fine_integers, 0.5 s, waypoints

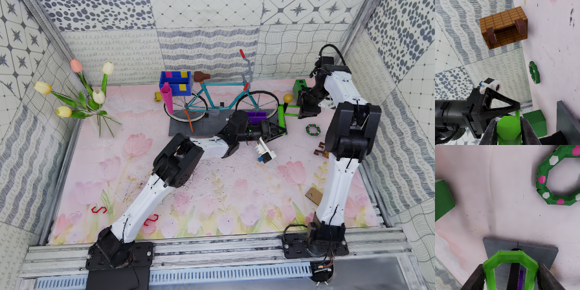R 490 -353 81, 22 16 -96, -98 7 -21, 48. L 395 -260 77, 6 -100 -7, 24 8 -97, 20. Camera -117 2 858, 51 -2 -86, -5 -100 -1
48987,-35274,8056,-19706,20878,-448,4792,39494,-25998,7679,2028,21468,-19847,1989

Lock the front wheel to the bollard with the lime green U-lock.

48967,-37281,7432,-19819,21002,-625,392,38593,-25708,7673,1949,21544,-19781,0
